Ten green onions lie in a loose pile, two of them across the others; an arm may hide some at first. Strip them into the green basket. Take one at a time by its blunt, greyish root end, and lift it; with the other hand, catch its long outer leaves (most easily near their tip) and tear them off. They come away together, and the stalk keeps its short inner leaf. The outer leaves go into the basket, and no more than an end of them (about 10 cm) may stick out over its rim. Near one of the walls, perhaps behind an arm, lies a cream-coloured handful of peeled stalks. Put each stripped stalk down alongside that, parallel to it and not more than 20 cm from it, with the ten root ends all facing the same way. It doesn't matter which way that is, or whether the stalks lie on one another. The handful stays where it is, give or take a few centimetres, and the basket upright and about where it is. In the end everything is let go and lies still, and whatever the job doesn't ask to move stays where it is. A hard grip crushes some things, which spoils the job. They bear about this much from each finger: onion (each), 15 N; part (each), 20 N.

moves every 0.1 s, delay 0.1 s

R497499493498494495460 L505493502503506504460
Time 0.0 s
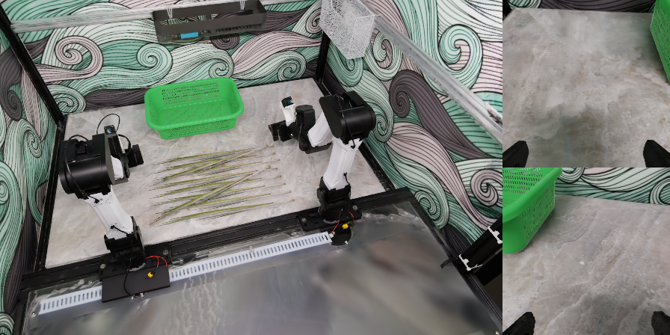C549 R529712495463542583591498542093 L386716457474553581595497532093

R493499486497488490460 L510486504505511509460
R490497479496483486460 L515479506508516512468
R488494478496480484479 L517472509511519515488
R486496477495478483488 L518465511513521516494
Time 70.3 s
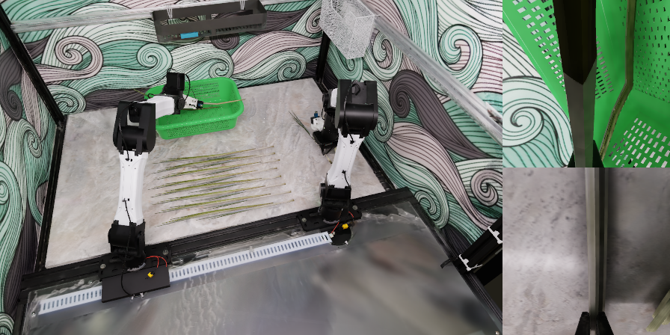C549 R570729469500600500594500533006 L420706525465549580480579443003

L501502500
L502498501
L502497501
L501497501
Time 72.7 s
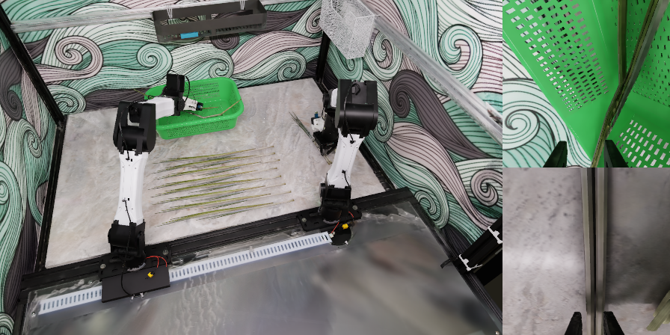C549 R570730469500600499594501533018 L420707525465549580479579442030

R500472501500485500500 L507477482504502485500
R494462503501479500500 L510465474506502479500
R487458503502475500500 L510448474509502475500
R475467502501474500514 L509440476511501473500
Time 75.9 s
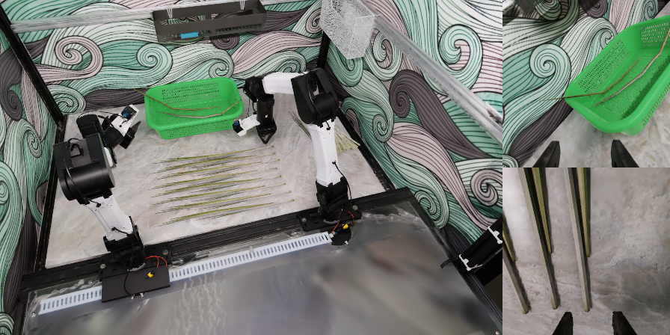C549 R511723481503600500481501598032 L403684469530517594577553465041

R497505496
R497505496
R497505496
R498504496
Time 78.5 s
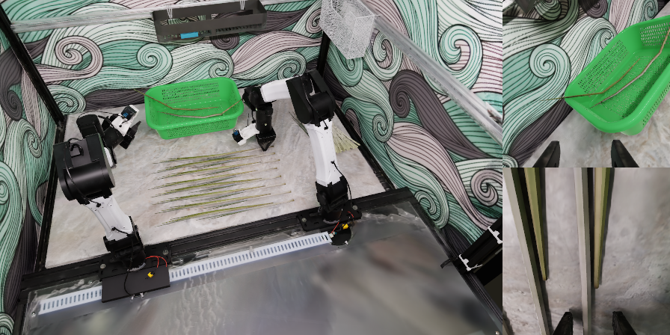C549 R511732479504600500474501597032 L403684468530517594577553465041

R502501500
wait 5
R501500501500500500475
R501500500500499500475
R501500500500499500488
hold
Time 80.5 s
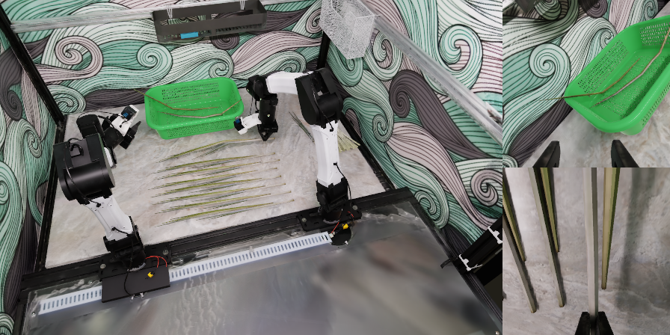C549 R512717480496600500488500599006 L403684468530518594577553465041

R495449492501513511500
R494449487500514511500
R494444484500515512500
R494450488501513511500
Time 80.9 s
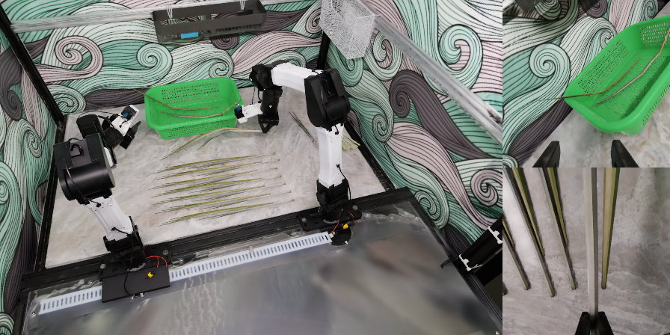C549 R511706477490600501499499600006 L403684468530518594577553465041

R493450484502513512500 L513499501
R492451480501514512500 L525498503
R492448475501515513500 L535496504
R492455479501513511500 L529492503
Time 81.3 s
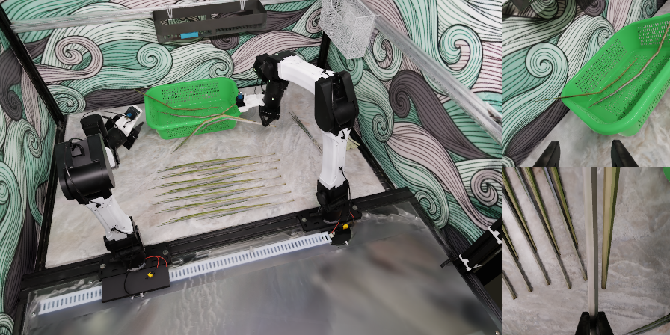C549 R511695473483599504512498599006 L409686469531519593576553463041

R491454478501513512500 L525490503502498499500
R490454476501514512500 L526491504501497499500
R490450473501515513500 L533491505501497499500
R491455477502512512500 L526490503
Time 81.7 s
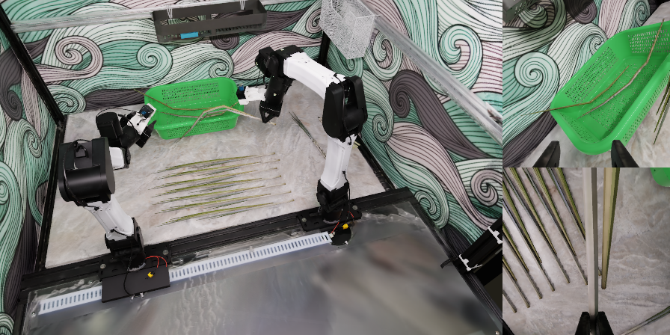C549 R511687467479598506522499598006 L417685470531519593576554463041

R492453477502513513500 L523490503502497499500
R492454476502514513500 L524490504501497499500
R491453474502514513500 L529490505501497499500
R492456477502512512500 L526488504502498498500
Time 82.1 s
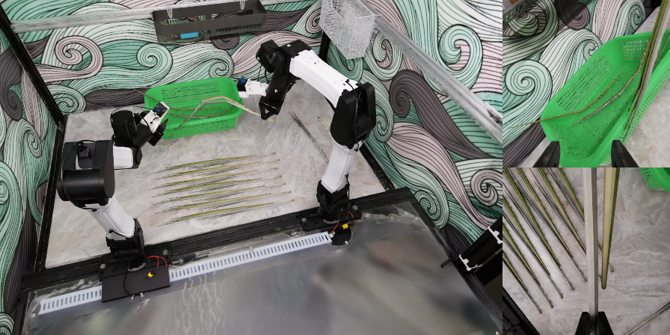C549 R509675459472595510534500594006 L429685471532521593575554462041

R495467486502509510500 L520485506503497498500
R496478493501506508500 L517484507503497498500
R496485497501504506500 L516483507504497499500
R495485498502503506500 L515484507504498499500
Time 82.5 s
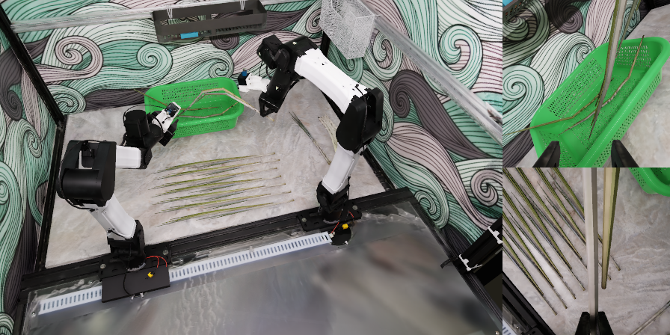C549 R509670457470594512540501592006 L434684471531521593576554463041

R495485498502502506500 L512486506503498499500
R495485498502501506500 L510487506503498498500
R495485498503501506500 L511488506502499498500
R497488498503500505500 L511490506
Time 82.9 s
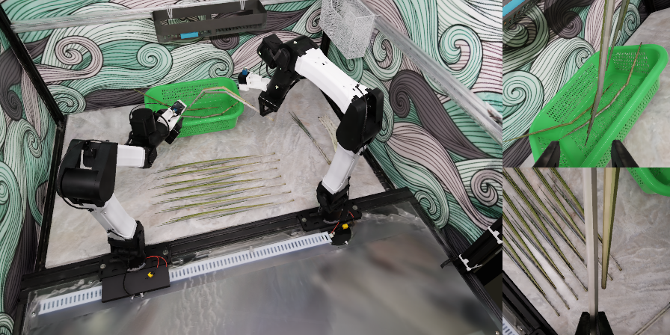C549 R508669456468594513541502591006 L438683472530520593576555464041

R498493499502500503500 L511490506
R498497502 L510491506
R498500503 L507491505
R498501503 L505491505
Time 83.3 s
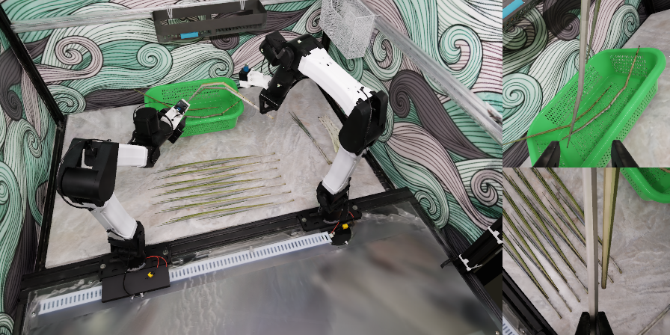C549 R508666455465592515541501591006 L441682472529520593576554464041

R498502503 L504491505
R499502502 L504491504
R499502502 L505491504502500498500
R499502501 L505491504502500498500
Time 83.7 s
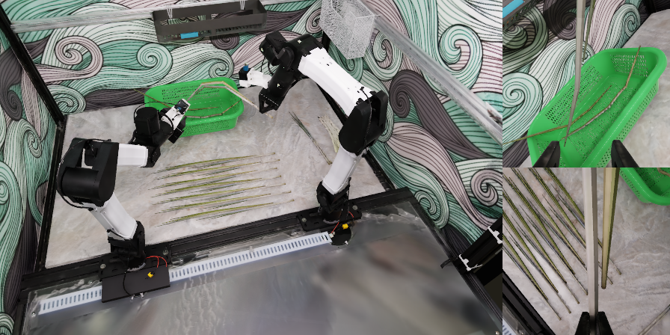C549 R508666456464592515541501591006 L441682472529520594576554465041

R500502501 L504492504
L501496502
L500498501
hold
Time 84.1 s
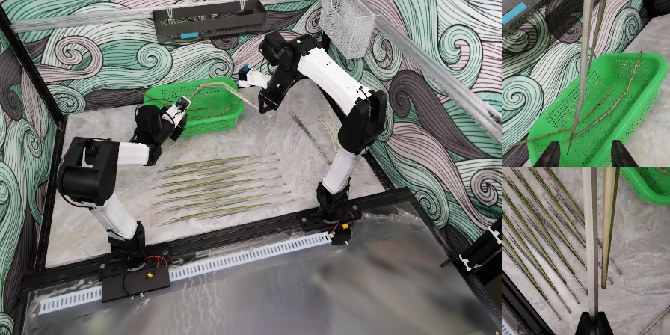C549 R508666456465592515541501591006 L442680473529519594577554465041

hold
L505498515
L509496529
L510496531
L511495531
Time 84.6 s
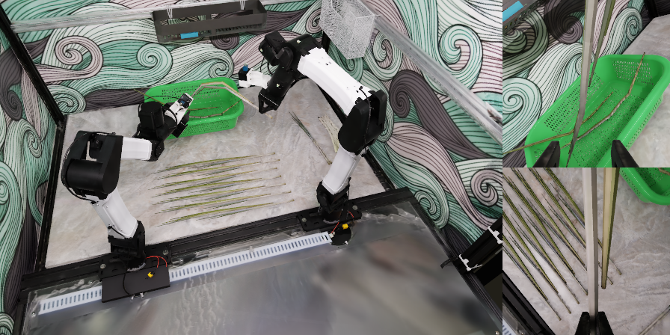C549 R508666456465592515541501591006 L444680481529519594577553465041

L512496532
L511498529
L506501517
L501503504
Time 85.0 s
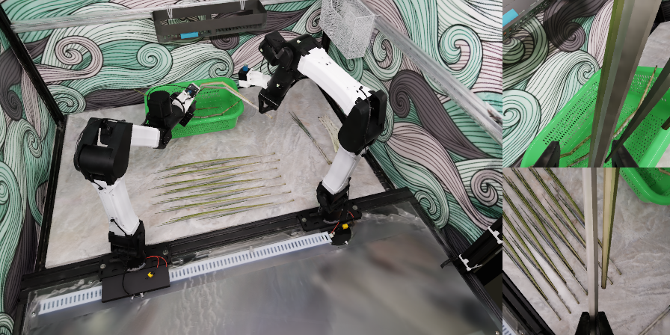C549 R508666456465592515541501591006 L447679489530517594577554466041

L499502500499500501464
L500502500499500501464
L500502500499500501483
L500502500
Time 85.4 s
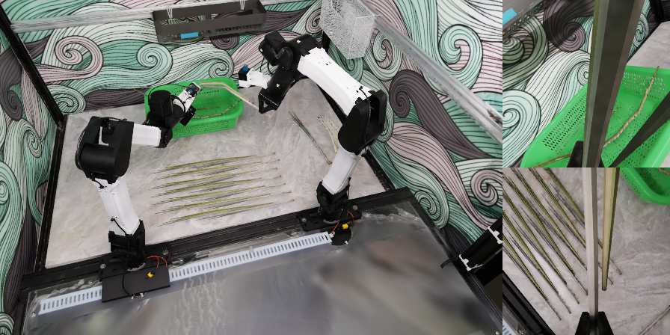C549 R508666456465592515541501591006 L448679490529517594577554466003

L499502500
L499502500
R503505502 L498491505503500508500
R507509504499502499500 L497481511506500515500
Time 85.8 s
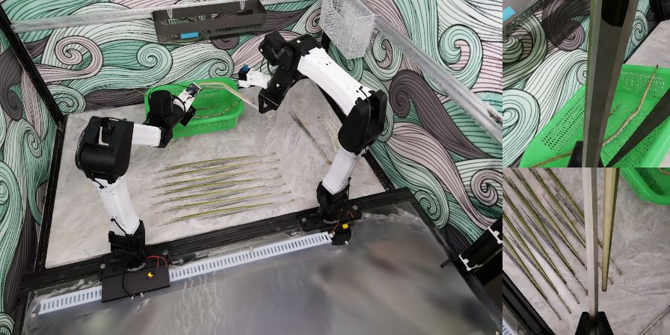C549 R508666456465592515541501591006 L448679490529519594576555465003

R509513505 L496472516509500521500
R510516505499502499500 L495471518510500524500
R510515505500502499500 L494476517509500526500
R510513505 L494480517508500527500
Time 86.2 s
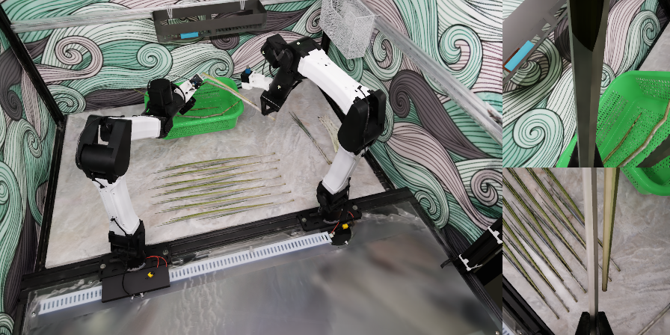C549 R510671458467593514544502590006 L448668495527513595565570472003

R511511504501502500500 L493480517508499528500
R512511503 L491478518509499528500
R512512502501502500500 L489476518509498527500
R513513501 L487475519509498527500
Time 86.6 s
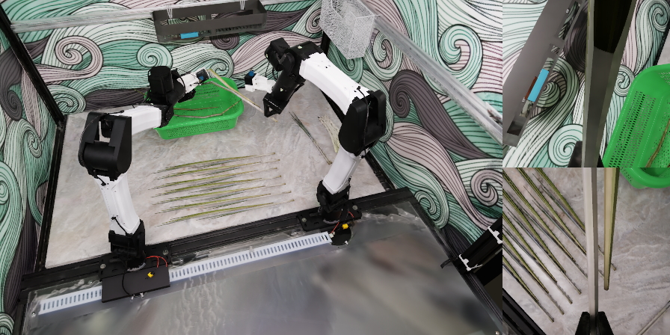C549 R513674461467593516547502588006 L449660500527510596544587479003

R513514500499502499500 L487474519510497527500
R511512503 L489476519509498527500
R510511504501502500500 L492479518508499527500
R510512504 L492480518508499527500
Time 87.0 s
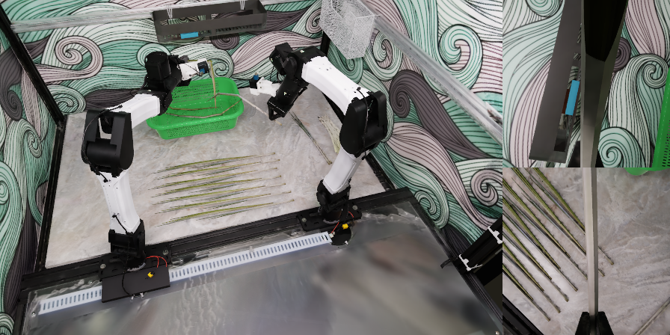C549 R517679462470594515550502587006 L446648507523503597519598493003

R522510503 L492492516502496522500
R534508502 L494503515497492516500
R542506501 L495513514493489511500
R529504497501497502500 L495516511492491507500
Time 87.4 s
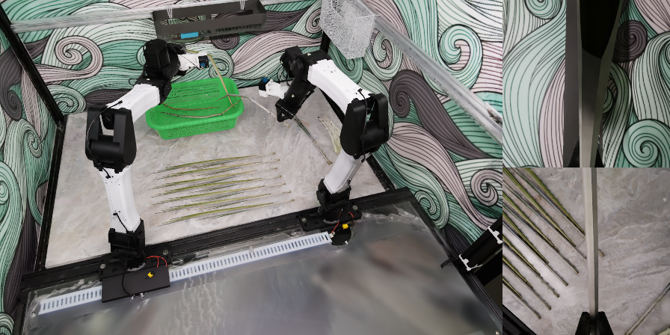C549 R525682464471594516554502584006 L445643512519502598503600497003

R526508497499499501500 L498520510491489506500
R527514498497503499500 L498520510490486506500
R525514498496504499500 L498517509491487506500
R526515501495510498500 L499525512490487506500
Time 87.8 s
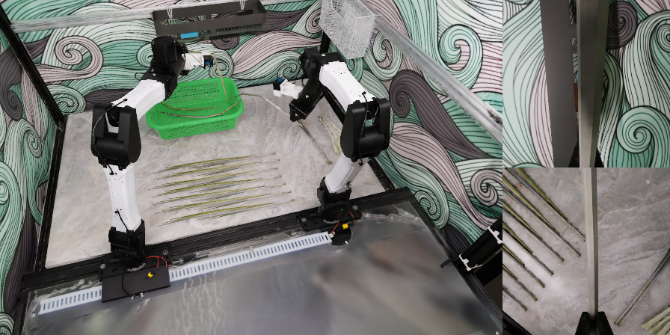C549 R538685467473595518559501581006 L445646515506511599497599489003

R526517504495514497500 L499534514489486507500
R527521506493517496500 L501544517489488507500
R528523508492519495500 L505552517488490507500
R524521508493518496500 L504550515489492507500
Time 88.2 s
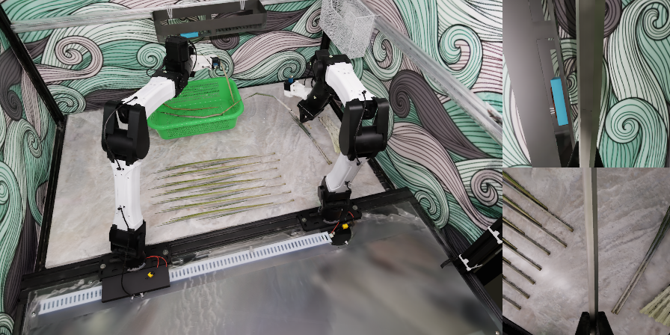C549 R545689469478596517570503572006 L447657520495521598492597479003

R524520507494518496500 L496546513491493506500
R525520507494519495500 L489542511492493506500
R523519506494518495500 L485537509493494505500
R523520506493518495500 L477535507493494505500
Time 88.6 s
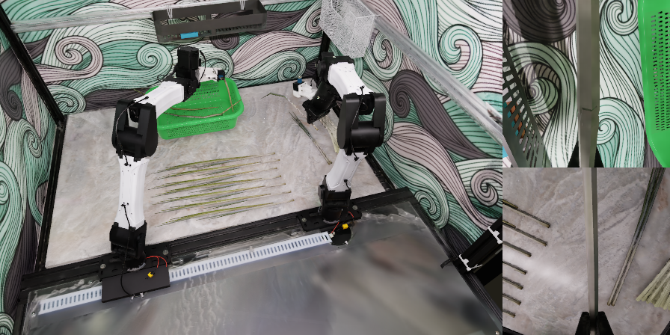C549 R552693472484597517580503560006 L447670524488529595488595470003

R524521505493519495500 L469533505493494505500
R524521505494518496500 L462530504493494505500
R523525503494517496500 L459535503492494506500
R522531500494515496500 L461544501490495506500
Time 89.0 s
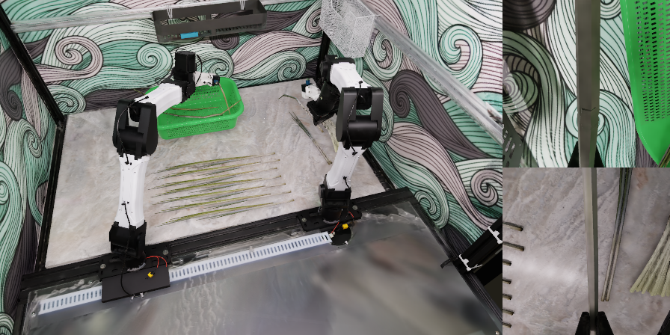C549 R559698475490599514589502545006 L439676525482533593486592465003

R521534498493513495500 L466549500489496506500
R517539493493509496500 L470552500489496506500
R513542490494505496500 L473551500490496506500
R510544486494503497500 L475551499490496506500
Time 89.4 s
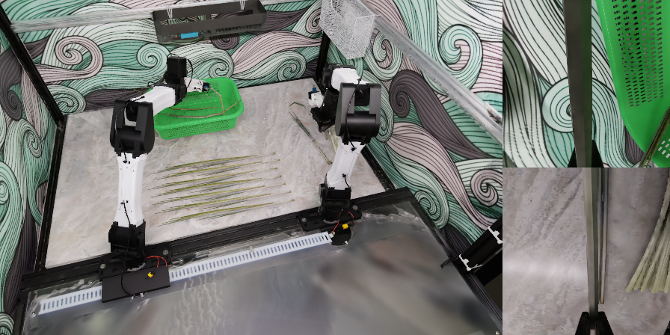C549 R565709475495600508594502535006 L428687526475539589483588456003

R508535489495502497500 L480542499492497505500
R507530492496502497500 L482536499493497504500
R506526493497501497500 L484530499495497503500
R506526490497501498500 L486529499495497503500
